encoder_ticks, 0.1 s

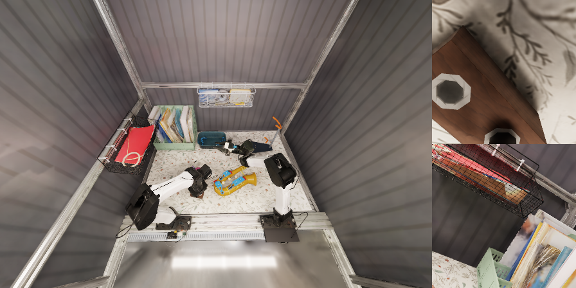R joints 27 116 65 71 -56 -15, 380 49 264, 11 97 19, 84 -20 51, 22. L joints -41 79 47 -57 -1 -80, 160 160 68, 1 -1 -100, 64 -77 2, 31. Camera -125 54 897, 63 0 -77, -1 -100 -1
2357,3372,2788,2855,1411,1873,22,1579,2944,2586,1399,2035,1134,31

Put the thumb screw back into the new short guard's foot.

2357,3372,2788,2855,1411,1873,22,1577,2963,2562,1433,2036,1139,30
